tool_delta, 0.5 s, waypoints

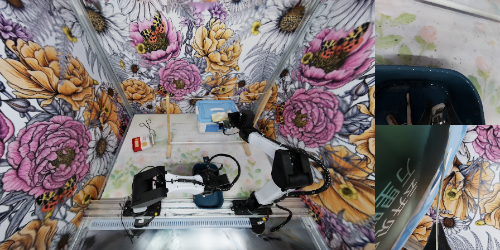R 297 570 587, -19 30 94, -42 -89 20, 2. L 140 732 249, 21 72 67, 96 -27 0, 17. Camera 795, 0 76 65, 100 0 0

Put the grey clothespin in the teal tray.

R490517494494498500498 L496489505503502501498
